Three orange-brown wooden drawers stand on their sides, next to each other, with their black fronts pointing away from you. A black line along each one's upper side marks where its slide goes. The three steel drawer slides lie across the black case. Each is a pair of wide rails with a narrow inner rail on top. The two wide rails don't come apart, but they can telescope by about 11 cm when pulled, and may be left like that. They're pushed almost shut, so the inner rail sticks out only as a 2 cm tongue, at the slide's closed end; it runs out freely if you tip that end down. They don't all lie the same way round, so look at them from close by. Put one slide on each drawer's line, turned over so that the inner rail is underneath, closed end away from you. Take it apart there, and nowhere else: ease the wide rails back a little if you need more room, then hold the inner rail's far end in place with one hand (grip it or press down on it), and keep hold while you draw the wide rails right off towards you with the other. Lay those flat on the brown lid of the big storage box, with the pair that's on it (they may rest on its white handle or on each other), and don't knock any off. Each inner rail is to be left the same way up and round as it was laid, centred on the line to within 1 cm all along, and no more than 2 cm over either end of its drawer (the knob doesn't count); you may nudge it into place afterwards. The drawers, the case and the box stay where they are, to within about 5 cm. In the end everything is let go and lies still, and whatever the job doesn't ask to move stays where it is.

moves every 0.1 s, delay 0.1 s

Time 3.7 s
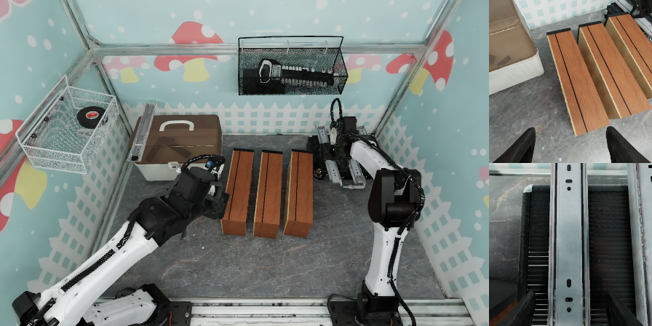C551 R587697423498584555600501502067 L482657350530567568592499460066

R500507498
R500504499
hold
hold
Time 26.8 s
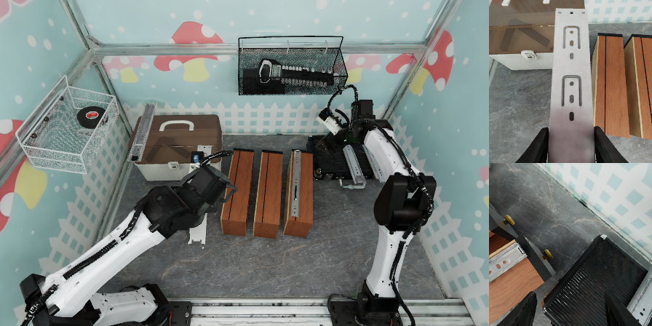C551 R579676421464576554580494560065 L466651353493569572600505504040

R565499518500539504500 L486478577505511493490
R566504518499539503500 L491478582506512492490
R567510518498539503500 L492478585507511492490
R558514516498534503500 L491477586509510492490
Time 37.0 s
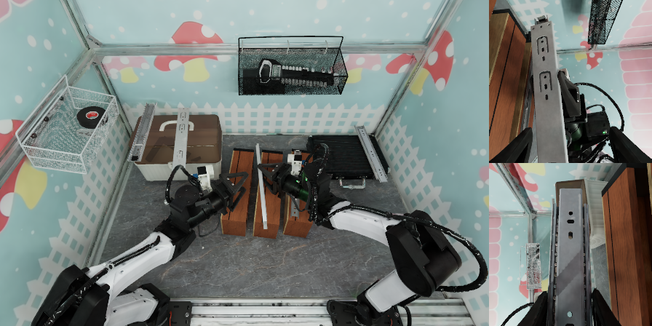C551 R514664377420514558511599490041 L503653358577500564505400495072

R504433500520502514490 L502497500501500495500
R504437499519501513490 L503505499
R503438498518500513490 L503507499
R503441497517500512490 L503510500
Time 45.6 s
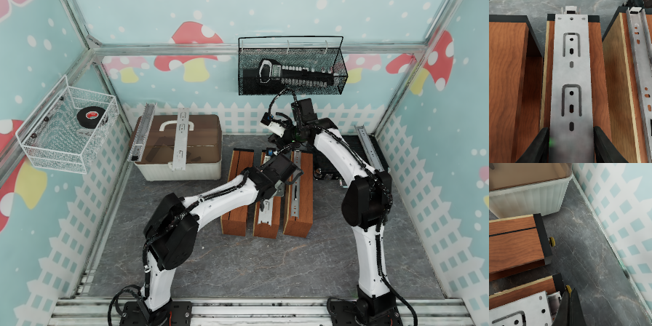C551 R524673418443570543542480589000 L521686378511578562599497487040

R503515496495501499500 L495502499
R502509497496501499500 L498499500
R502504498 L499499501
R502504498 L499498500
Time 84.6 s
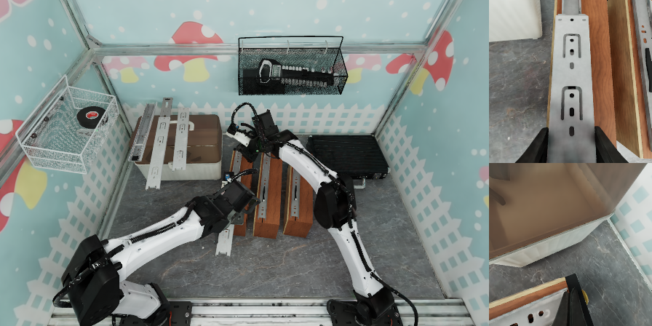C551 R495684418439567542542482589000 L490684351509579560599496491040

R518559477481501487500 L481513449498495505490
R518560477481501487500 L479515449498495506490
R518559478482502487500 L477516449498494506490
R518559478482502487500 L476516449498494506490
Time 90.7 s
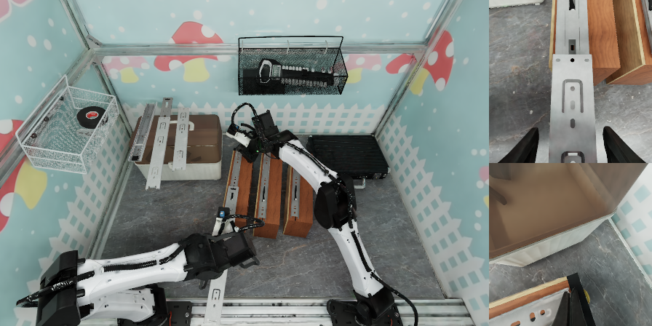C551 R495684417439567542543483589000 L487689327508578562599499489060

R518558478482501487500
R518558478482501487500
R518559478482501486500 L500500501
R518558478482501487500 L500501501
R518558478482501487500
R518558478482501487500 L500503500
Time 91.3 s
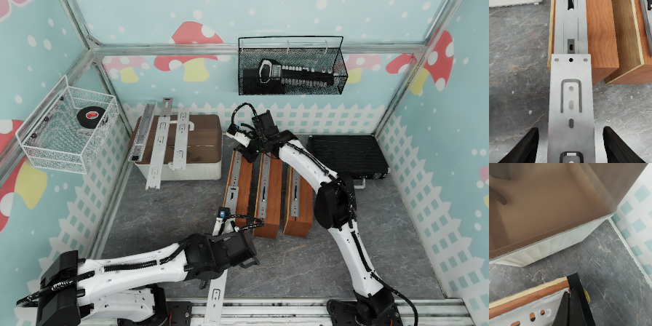C551 R495684417439567542543483589000 L487689327509578562599498489060

R518558478482501487500 L499503500
R518559478482501487500 L498503500
R518559478482501486500 L498503500
R518559478482501487500 L498503499
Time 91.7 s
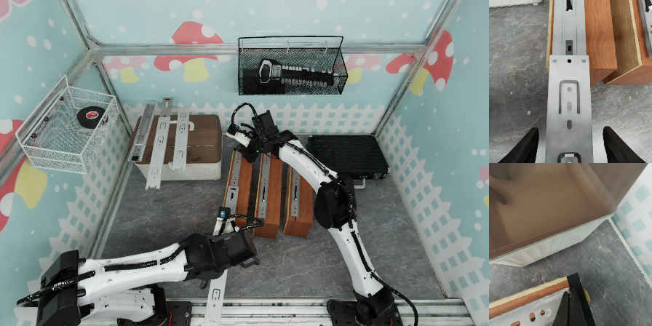C551 R495684417439567542543483589000 L488689327509578562599498489060

R518558478482501487500 L498503499
R518558478482501487500 L498502500
R518558478482501487500
R518559478482501487500
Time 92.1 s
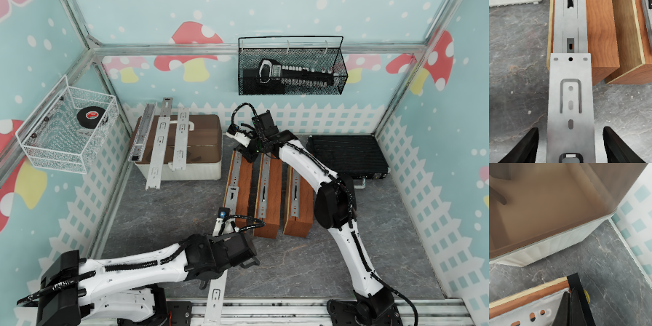C551 R495684417439567542543483589000 L487689327508578562599498489060

R518558478482501487500
R518558478482501487500 L499500500500500500460
R518558478482501487500 L499500500500500500460
R518558478482501487500 L499500500500500500460
R518558478482501487500 L500500500500500500461
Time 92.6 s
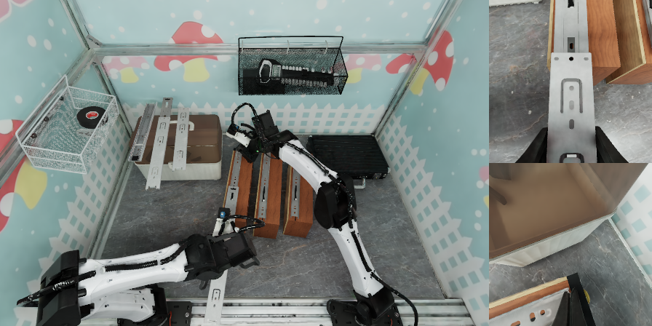C551 R495684417439567542543483589000 L487689327508578562599498489040

R518559478482501486500 L500500500500500500461
R518558478482501487500 L500500500500500500461
R518558478482501487500 L496500495499498500490
R518558478482501487500 L493500490499497501490
R518558478482501487500 L491500482498496501490
R518558478482501487500 L489499475498495501490
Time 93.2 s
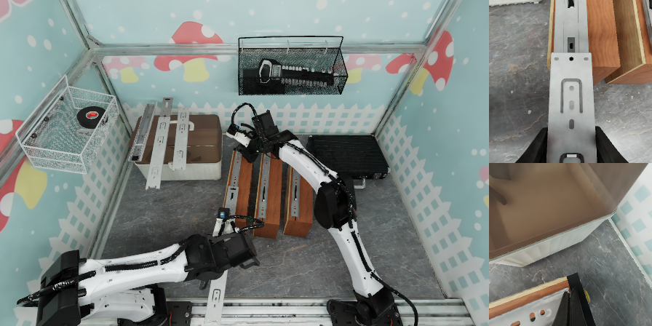C551 R495684417439567542543483589000 L487689327508578562599498489040

R518558478482501486500 L488498470497496501490
R518558478482501486500 L487497470497496501490
R518558479482501486500 L488496471497496500490
R518559478482501487500 L489495471497495500490
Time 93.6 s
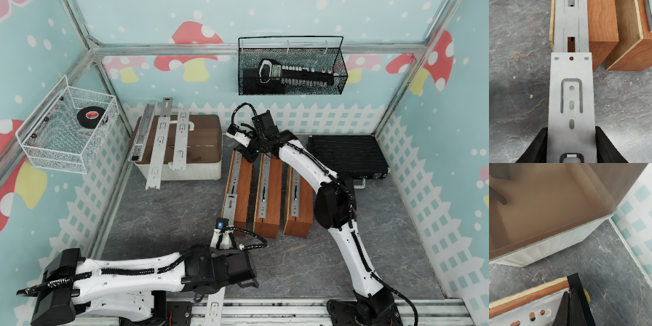C551 R495684417439567542542483589000 L486690317508579561599498490040

R518558478482501487500 L490494471497495500490
R518558478482501487500 L490493472497495499490
R518558478482501487500 L492492473497496499490
R518558479482501487500 L494492473498496499490
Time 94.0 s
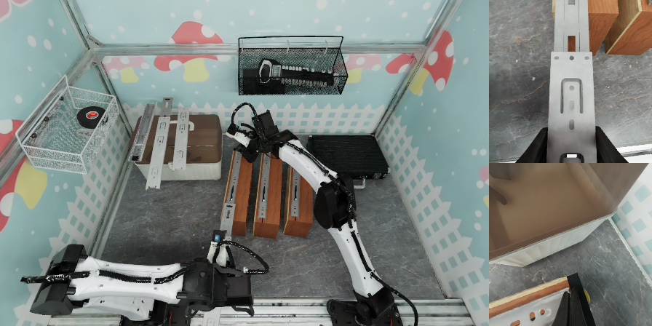C551 R495684417439567542542483589000 L485690309508580559599498489040

R518558478483501487500 L498492477498498500490
R518558478482501487500 L501492481499500500490
R518559478482501487500 L501492489
R518559479482501487500 L501492493
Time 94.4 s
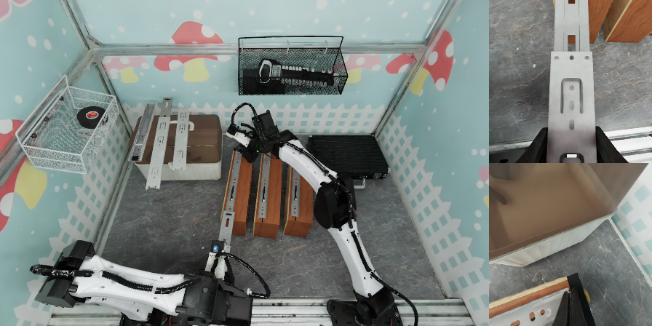C551 R495684417439567542543483589000 L484689302508581558599498489040

R518558478482501487500 L501492497
R518558478482501487500 L501492497
R518558478482501487500 L501492497
R518559478482501487500 L501492497
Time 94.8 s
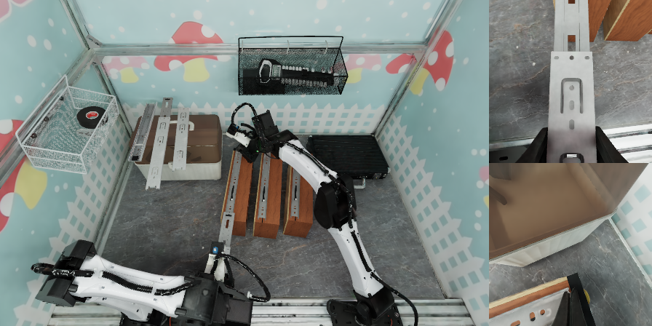C551 R495684417439567542543483589000 L484689302508581558599498489040

R518558478482501487500 L501493499
R518559478482501487500 L500496501
R518559478482501487500 L500497502
R518558478482501487500 L500497502
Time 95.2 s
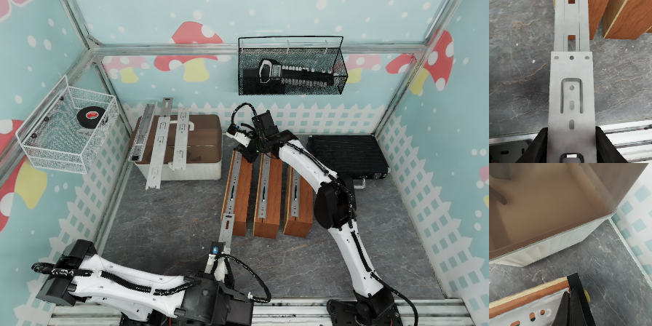C551 R495684417439567542543483589000 L484688301508582557599497490040

R518558478482501487500 L500497502
R518559478482501487500 L501498502
R518558478482501487500 L501499502
R518558478482501487500 L501499502
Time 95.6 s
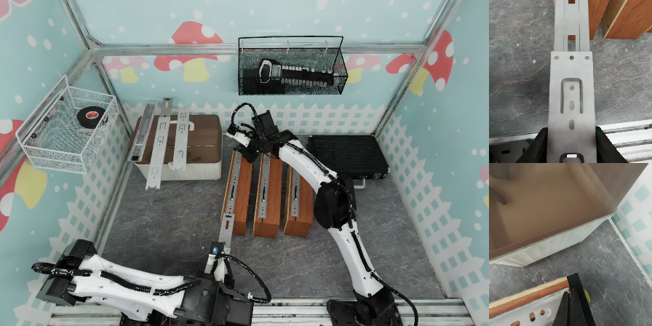C551 R495684417439567542543483589000 L484688301508582557599498489040

R518559478482501487500 L501499502
R518559478482501487500 L501499502
R518558478482501487500 L501499502
R518559478482501487500 L501499502
R518558478482501487500 L501499502
R518558478482501487500
R518558478482501487500
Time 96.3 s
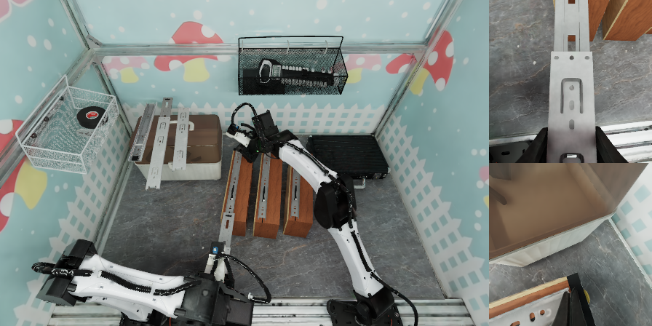C551 R495684417439567542543483589000 L484687301508581558599498489040

R518559478482501487500
R518558478482501487500
R518559478482501487500 L498502496498499500490
R518559478482501487500 L497503492495498500490
R518559478482501487500 L495503488496497499490
R518559478482501487500 L493502484496496500490
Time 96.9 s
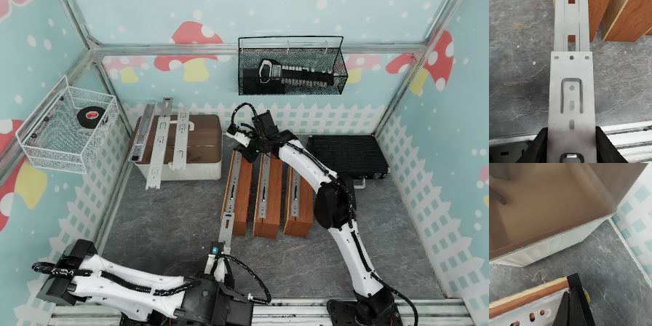C551 R495684417439567542543483589000 L485687301508581558599497490040

R518559478482501487500 L490501482498496502490
R518559478482501487500 L486500483499495504490
R518559478482501487500 L484486487504498506490
R518559478482501487500 L483472492508501507490
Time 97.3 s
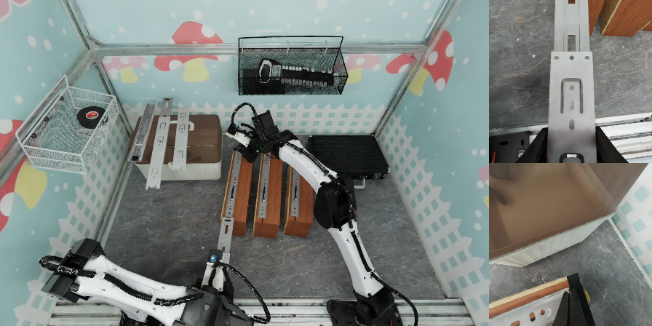C551 R495684417439567542543483589000 L484686295509580559599497490040

R516551481484501488500 L489455507510505508490
R514543483486501489500 L492446523511508509490
R511527487490501492500 L493446540509508509490
R507511491493500495500 L493450549506509509490
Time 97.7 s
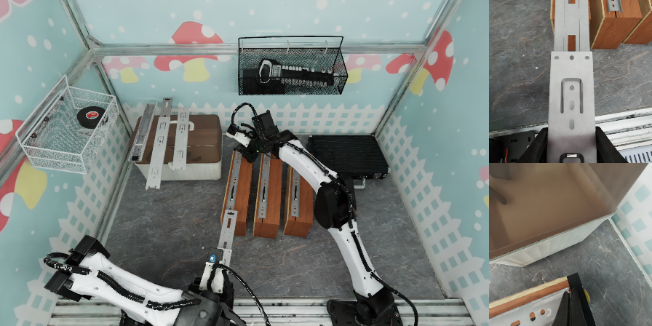C551 R495684417439567542543483589000 L486673297512576564599497486040

R504496495497500497500 L489457560504508507490
R500480499500499500500 L489463565502508506490
R512467492502499501500 L489468570501507503490
R524452484503499503500 L493469571500507501490
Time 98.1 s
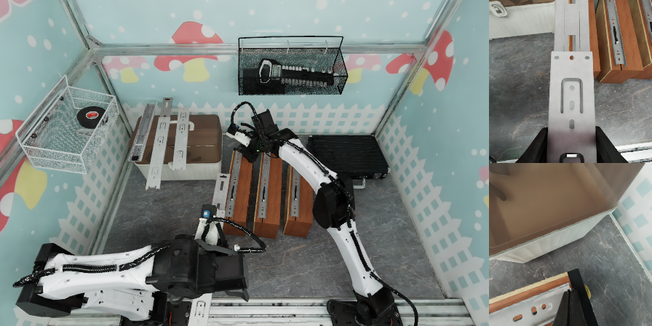C551 R496684417441570540543484589000 L478657322505572570600501492040

R544445476502505503500 L498472571499507498490
R557437474502511505500 L503473573499507495490
R568433481503519507500 L508478577500507494490
R572433488505526509500 L510482581501507493490
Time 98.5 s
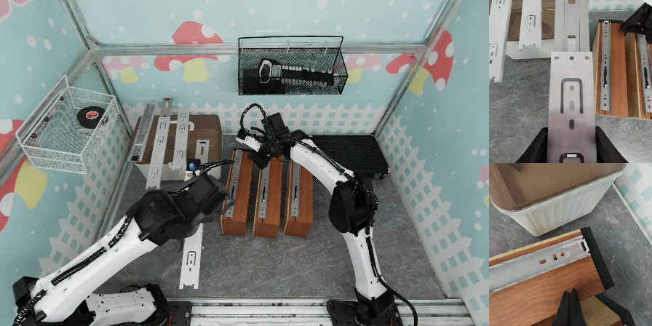C551 R509682406447576537548491587000 L469650343495573569600505502040

R572439491504530509500 L512487583501508492490
R572447489503532508500 L512489585502508491490
R572452489502532507500 L513492585501509491490
R574454487501533507500 L513495585501509491490
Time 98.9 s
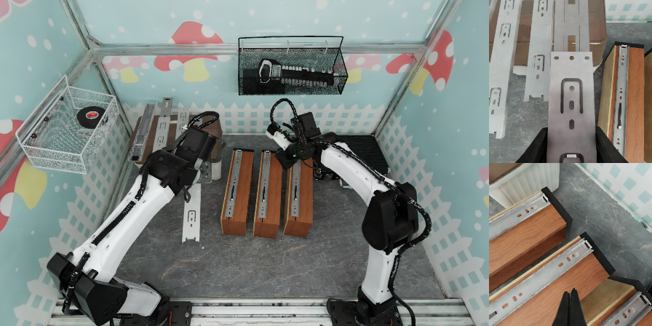C551 R532672399458577548571495570000 L464650369490576564599507508040

R564457488501528506500 L513496585502508491490
R553462488501523505500 L512496585503508491490
R531470492502514504500 L513501580504507491490
R515476494503507503500 L513507573504506490490
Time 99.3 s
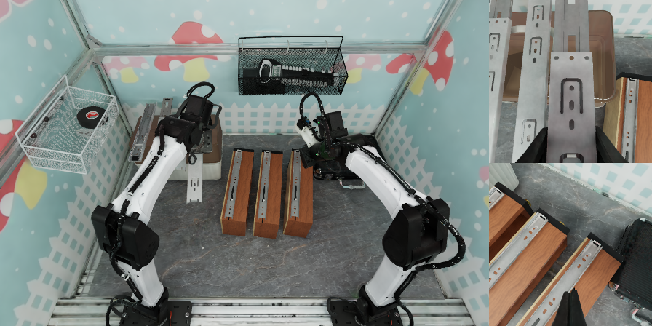C551 R552666396471578555588499547000 L462652396489578562599506509040

R506478497504503503500 L513517552503506491490
R504477498505502503500 L514522537502506491490
R504476500506501503500 L514518520502506492490
R503475500507501503500 L514511513503506492490
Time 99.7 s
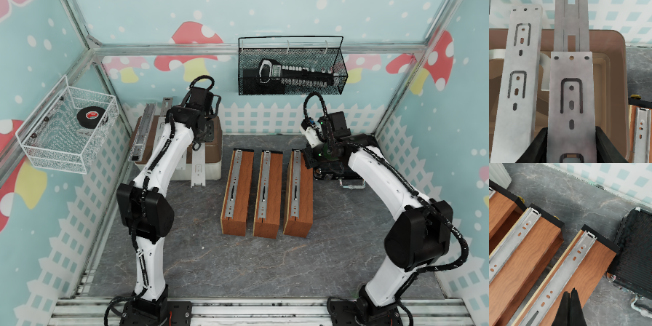C551 R554666395473579554590501543000 L462660410489580559599506510040

R503477500507500502500 L513505510503506492490
R502481501505500502500 L513501509504506492490
R500490502503500501500 L512501507503506492490
R499497504 L512501506502506492490
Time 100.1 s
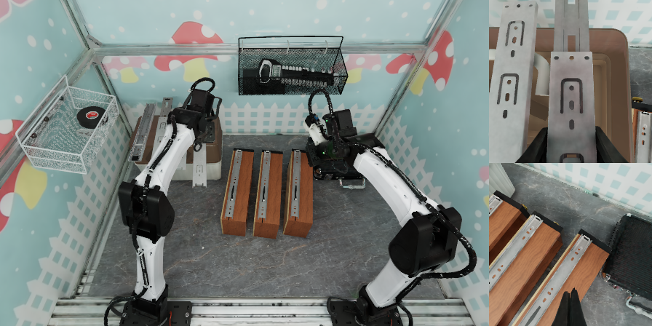C551 R555661394472576558591500542000 L462662412490579560599505510040

R498499504 L512501505501506493490
R498499503 L512500504501506493490
R498499503 L511501504501505493490
R498499503 L511500503501505494490
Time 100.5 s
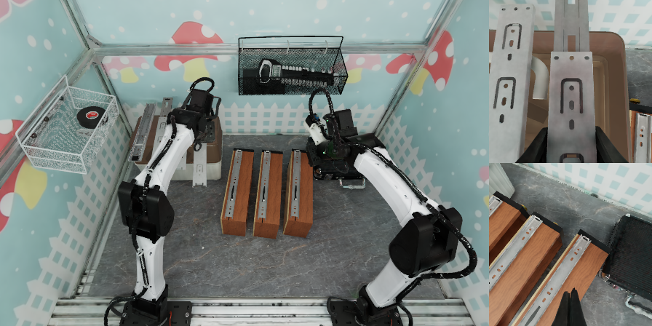C551 R555660394472576559591500542000 L463662413493579561600503508040

R498499503 L509500501500504496490
R498500502 L507500499500503497490
R499501502 L505500498
R499503501 L503500498
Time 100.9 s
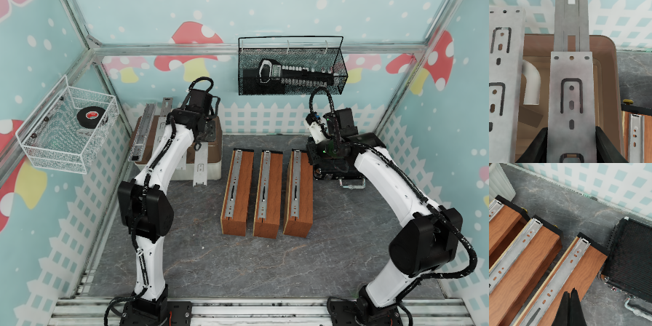C551 R555659395472575560591500543000 L464663414497578562600500506040

R499503500 L502499498
R500503500 L501499498
L501500498
L501500498
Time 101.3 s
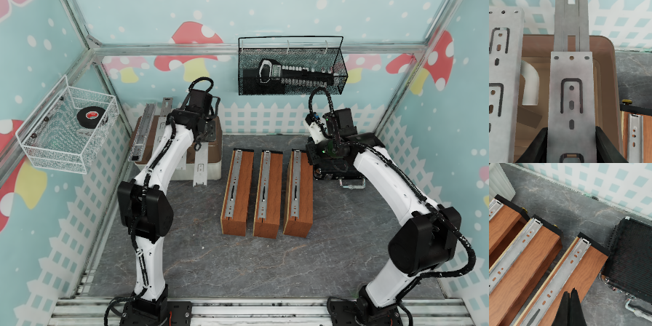C551 R554660395472576559590500543000 L464663414497578562600499505040

L501499498
L500499498
L499500498
hold
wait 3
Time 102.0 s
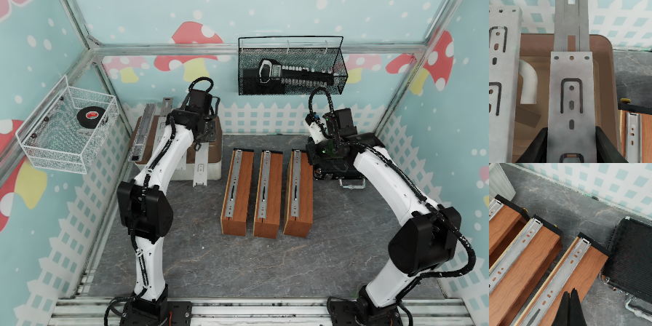C551 R554660395472576559590500543000 L465662413498578562600499505040

L499500499500499501519
L499500500500499501519
L498500500500499501517
L498500501
L498500502
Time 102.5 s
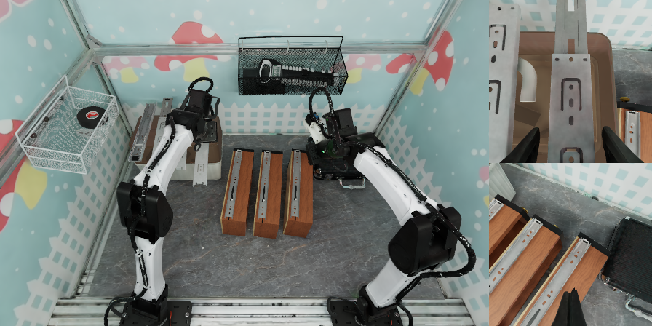C551 R554660395472576559590500543000 L465662413499579562600498504058

L498500502
L499494496
L499487491
L499475479
L501462469
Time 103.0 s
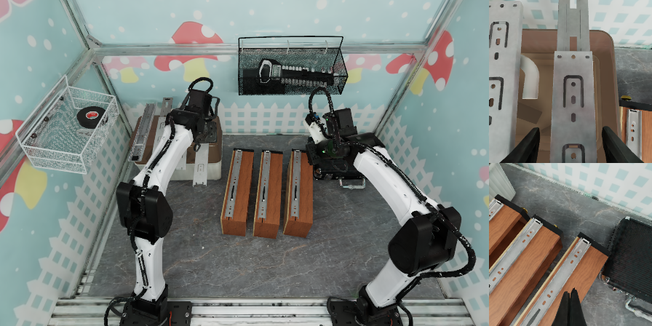C551 R554660395472576559590500543000 L464662411497580560600499505058

L502457453
L501458442
L499470445
L498483455
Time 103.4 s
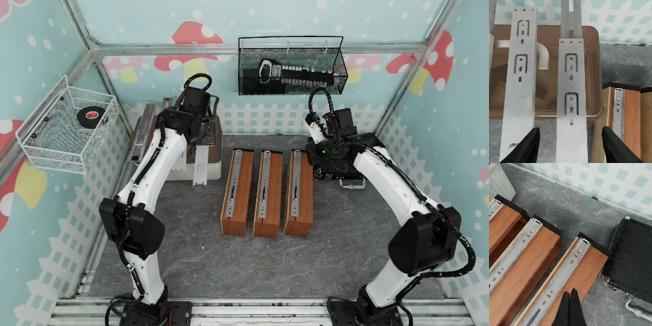C551 R554660395472576559590500543000 L465649397499578563600498504058

L498497477
L499507492497499501500
L500509500497499501500
L500508502
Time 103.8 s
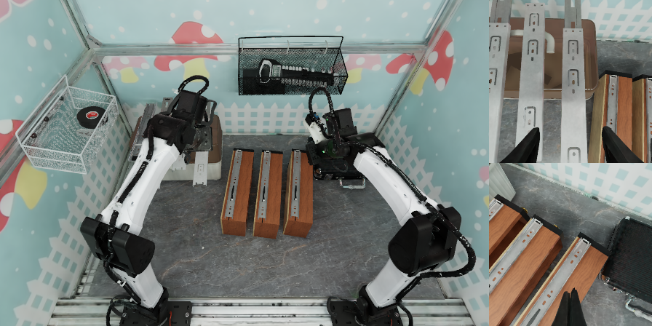C551 R554660395472576559590500543000 L465644388499578563600498505058

L501507503
L501507503
L501506503
L501506503
L501506503
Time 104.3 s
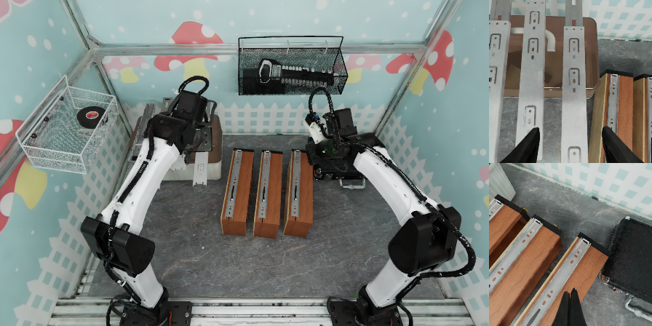C551 R554660395472576559590500543000 L465645388498578562600498505058

L501503502
hold
hold
hold
